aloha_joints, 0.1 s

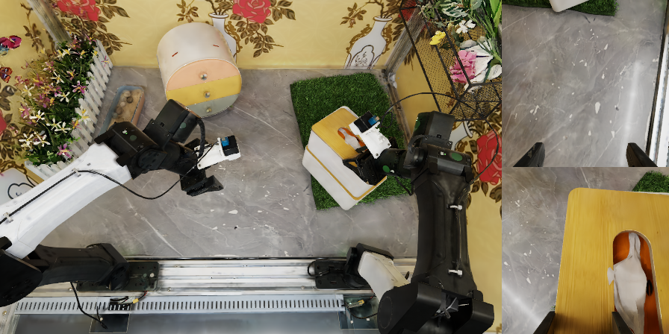R joints -18 59 57 -61 -35 -48, 246 -285 219, 52 43 -74, 63 -77 -1, 45. L joints -42 77 69 -54 20 31, 203 48 214, 12 -55 -83, -98 -21 0, 64. Camera -103 -20 846, 46 -2 -89, -1 -100 2
[-0.737, 1.338, 1.208, -0.943, 0.343, 0.549, 0.68, -0.315, 1.038, 0.990, -1.069, -0.616, -0.844, 0.48]

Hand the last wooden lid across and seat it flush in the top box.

[-0.737, 1.338, 1.208, -0.943, 0.343, 0.549, 0.68, -0.315, 1.042, 1.005, -1.066, -0.616, -0.844, 0.32]
